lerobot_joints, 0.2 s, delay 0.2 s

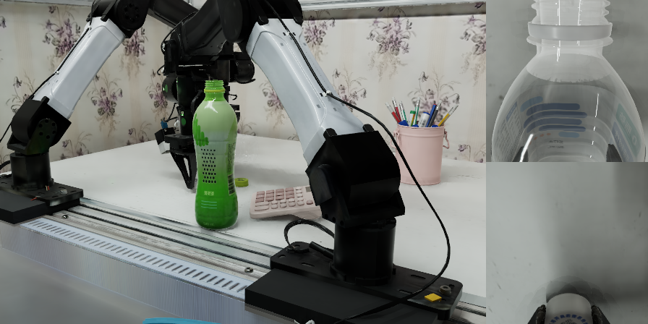R joints 62 140 116 -69 0 -16, 214 102 21, -1 -3 -100, 98 -21 0, 29. L joints -10 133 109 -68 0 -99, 432 223 45, -2 0 -100, 100 -2 -2, 53. Camera -490 -482 265, 80 55 -22, 56 -83 0
{"right_j1.pos": 61.9, "right_j2.pos": 139.8, "right_j3.pos": 116.5, "right_j4.pos": -69.4, "right_j5.pos": 0.1, "right_j6.pos": -15.9, "right_grip.pos": 32, "left_j1.pos": -10.3, "left_j2.pos": 132.6, "left_j3.pos": 108.9, "left_j4.pos": -67.6, "left_j5.pos": 0.5, "left_j6.pos": -98.8, "left_grip.pos": 58}

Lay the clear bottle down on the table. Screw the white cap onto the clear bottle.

{"right_j1.pos": 62.0, "right_j2.pos": 138.8, "right_j3.pos": 116.3, "right_j4.pos": -69.4, "right_j5.pos": 0.1, "right_j6.pos": -15.9, "right_grip.pos": 24, "left_j1.pos": -10.4, "left_j2.pos": 131.9, "left_j3.pos": 108.9, "left_j4.pos": -67.5, "left_j5.pos": 0.3, "left_j6.pos": -98.6, "left_grip.pos": 51}
